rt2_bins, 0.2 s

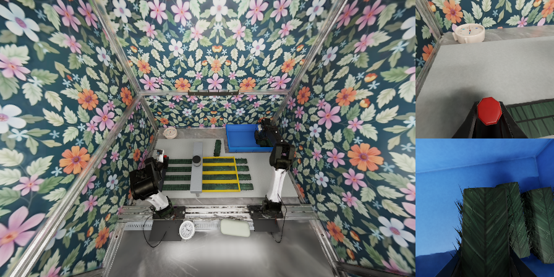R 547 -382 87, 44 -8 -89, -15 -99 2, 38. L 367 394 63, 89 -13 -44, -14 -99 0, 25. Camera -119 63 898, 63 0 -77, -1 -100 0

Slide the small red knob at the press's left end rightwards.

0 132 127 106 129 129 135 189 128 116 128 128 128 128 223
